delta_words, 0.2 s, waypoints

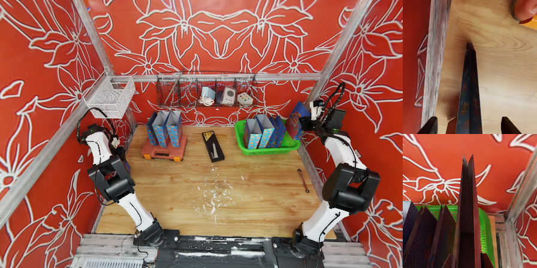R 518 611 650, -6 43 90, 100 4 4, 25. L -444 726 479, -3 99 13, 98 1 17, 58. Camera 881, -2 74 67, 100 2 0

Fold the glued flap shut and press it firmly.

R left 3 down 3 away 21 tipaway 3 tipright 1 close 4 L near 1 tipaway 0
